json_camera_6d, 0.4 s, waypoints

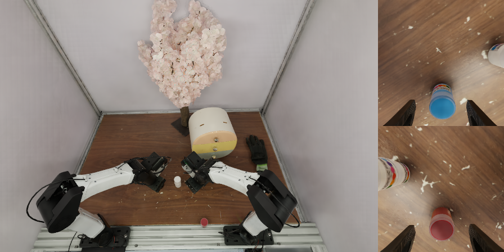R 37 277 865, -15 47 87, 73 -54 43, 66. L -161 281 872, 15 46 87, 85 39 -36, 66. Camera 890, -3 -64 -77
{"right": {"position": [0.037, 0.277, 0.865], "rotation": [-0.670, -0.695, 0.261, 0.726, -0.540, 0.426], "gripper": 0.066}, "left": {"position": [-0.161, 0.281, 0.872], "rotation": [0.509, -0.793, 0.335, 0.848, 0.394, -0.356], "gripper": 0.066}}

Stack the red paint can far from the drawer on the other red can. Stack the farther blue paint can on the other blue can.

{"right": {"position": [0.062, 0.393, 0.752], "rotation": [-0.457, -0.808, 0.373, 0.886, -0.375, 0.274], "gripper": 0.066}, "left": {"position": [-0.236, 0.188, 0.934], "rotation": [0.483, -0.805, 0.344, 0.862, 0.369, -0.346], "gripper": 0.066}}
